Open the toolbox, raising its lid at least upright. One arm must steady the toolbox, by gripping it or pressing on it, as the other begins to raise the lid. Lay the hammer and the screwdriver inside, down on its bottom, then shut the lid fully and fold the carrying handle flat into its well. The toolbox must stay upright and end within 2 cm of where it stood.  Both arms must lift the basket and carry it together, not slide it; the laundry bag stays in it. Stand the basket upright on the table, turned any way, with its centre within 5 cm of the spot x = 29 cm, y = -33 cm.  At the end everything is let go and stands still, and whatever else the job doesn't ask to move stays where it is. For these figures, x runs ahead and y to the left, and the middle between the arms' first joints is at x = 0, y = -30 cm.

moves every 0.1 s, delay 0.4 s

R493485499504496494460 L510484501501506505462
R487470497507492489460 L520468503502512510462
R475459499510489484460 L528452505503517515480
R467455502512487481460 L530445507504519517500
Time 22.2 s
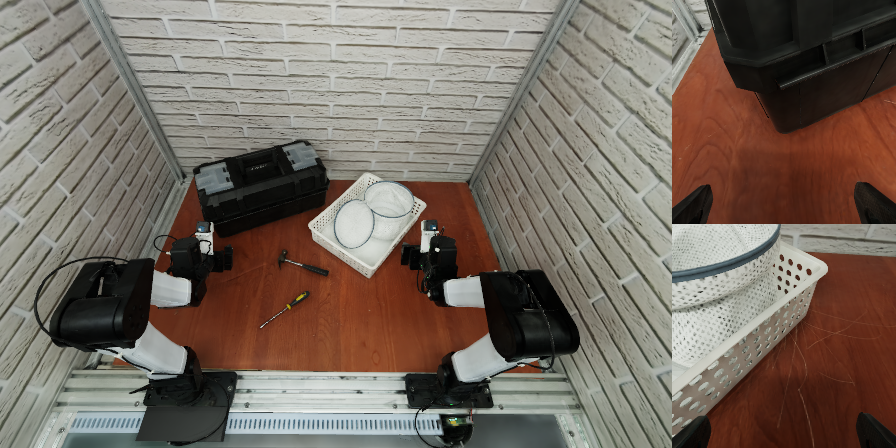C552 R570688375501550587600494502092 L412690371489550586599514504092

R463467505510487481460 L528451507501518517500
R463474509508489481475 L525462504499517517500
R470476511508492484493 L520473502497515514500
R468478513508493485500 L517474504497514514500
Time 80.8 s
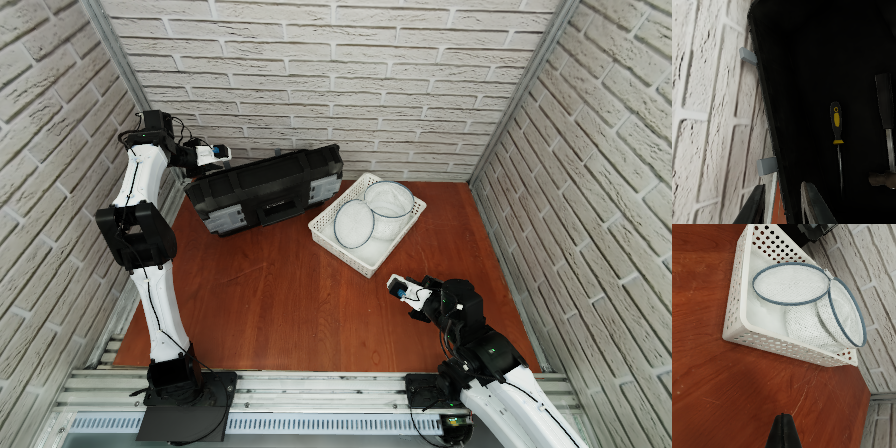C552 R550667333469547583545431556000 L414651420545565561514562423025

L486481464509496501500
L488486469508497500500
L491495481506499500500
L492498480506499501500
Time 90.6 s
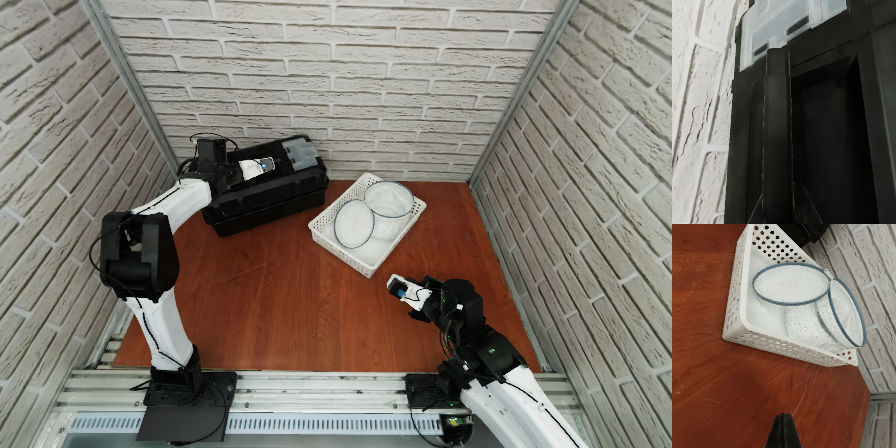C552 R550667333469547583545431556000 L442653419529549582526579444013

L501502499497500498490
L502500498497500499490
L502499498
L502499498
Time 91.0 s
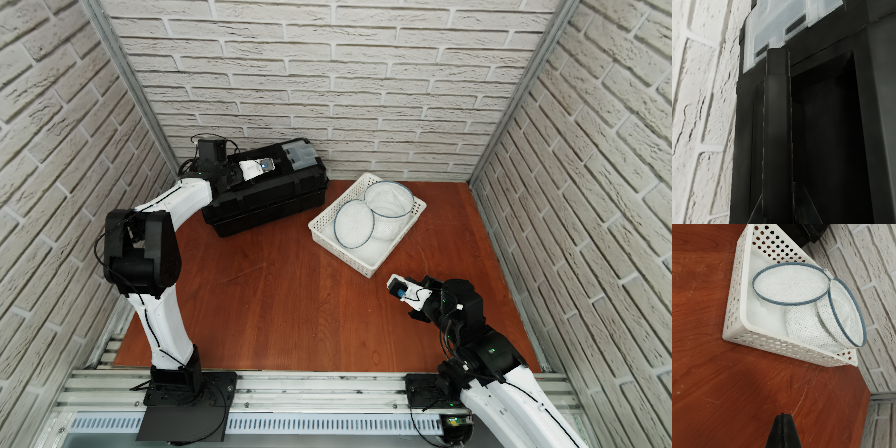C552 R550667333469547583545431556000 L441656421529550582527578443013

L502499498
L502498498
L502498499
L501498500
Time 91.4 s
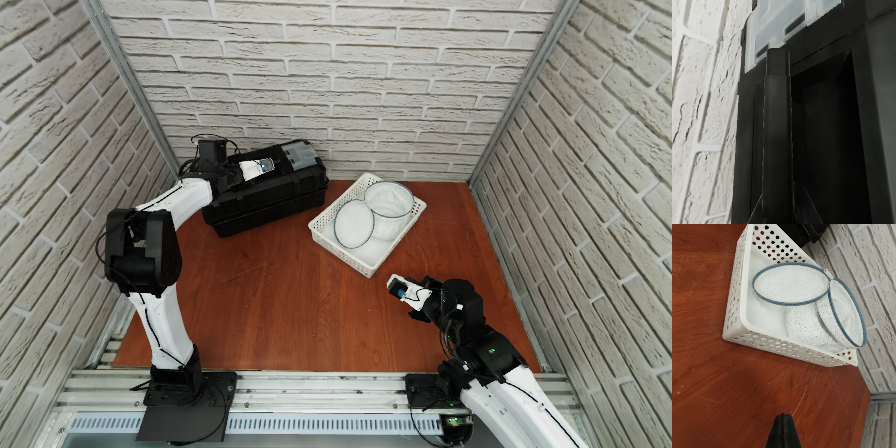C552 R550667333469547583545431556000 L441656421529550581527577442013

L501498500
L500498501
L500498501
L500498501
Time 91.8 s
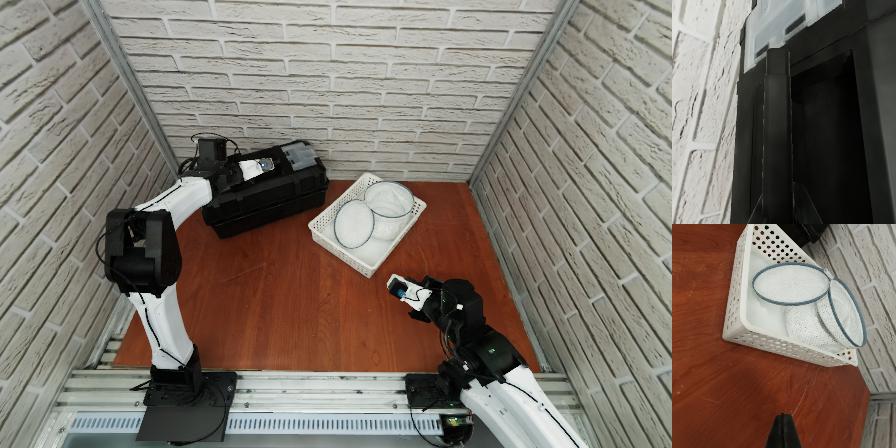C552 R550667333469547583545431556000 L441657421529552580528575441013

L501497497501500500516
L502497494501500500516
L501497494501499500513
L500497495
L503491487
L507485480
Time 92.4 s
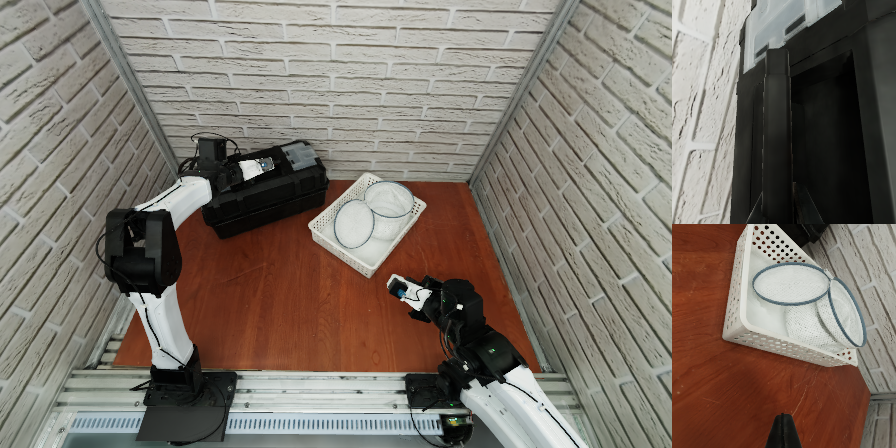C552 R550667333469547583545431556000 L441657421530552580528575440020

L509481473
L508480470499497501500
L501476480497496501500
L494471491495495501500
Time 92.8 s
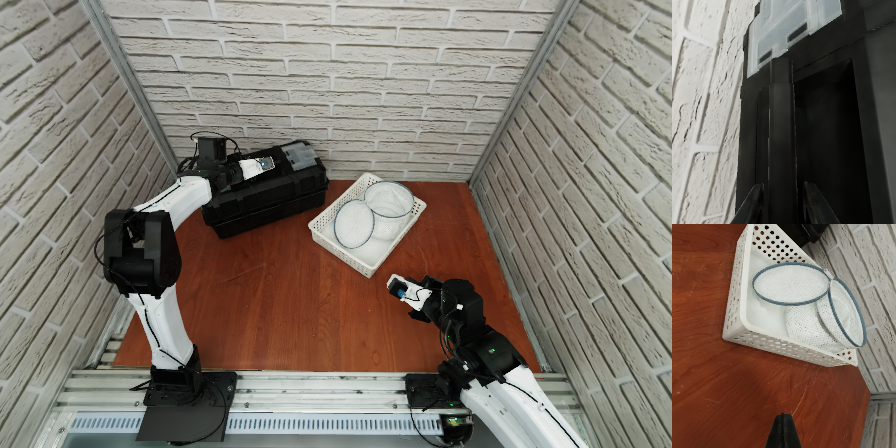C552 R550667333469547583545431556000 L442654420531551580528576441027

L484484511495495500500
L478498525495495500500
L476524530492495501500
L480553521488496501500
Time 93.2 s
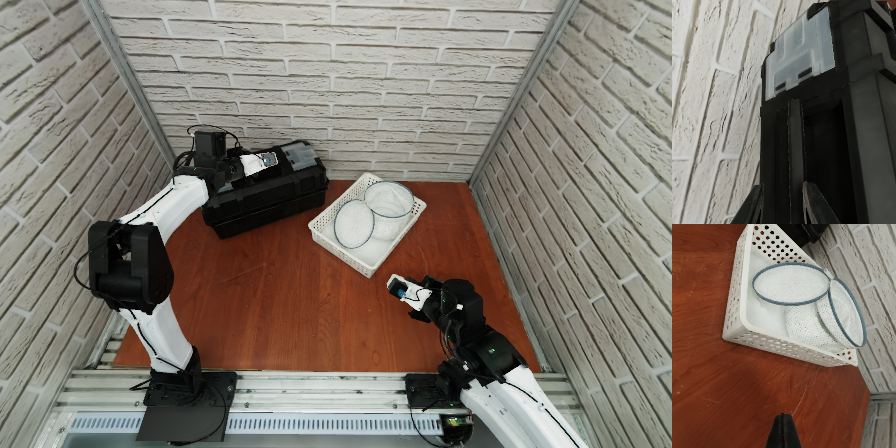C552 R550667333469547583545431556000 L447642414533548581526578443027

L488561508489497501500
L496552496493498501500
L500544492496498501500
L501536490
